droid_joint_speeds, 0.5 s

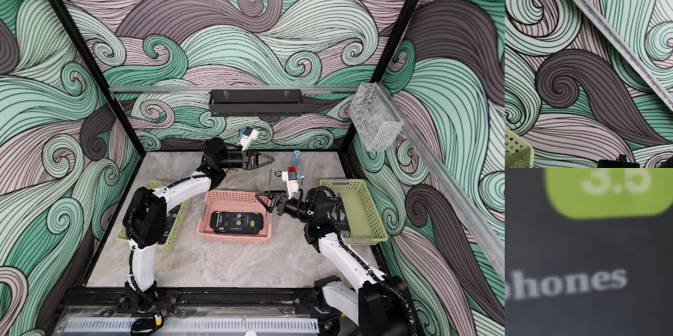R joints 16 63 30 29 -47 44, 279 -99 259, 46 89 -4, 59 -34 -73, 93. L joints -33 118 94 37 60 -59, 367 -124 341, -9 -99 11, -65 14 74, 58. Camera -133 -66 883, 65 1 -76, 0 -100 -1

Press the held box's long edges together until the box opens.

[-0.10, 0.17, -0.12, 0.53, -0.24, 0.21, 0.15, 0.00, 0.00, 0.00, 0.00, 0.00, 0.01, 0.46]
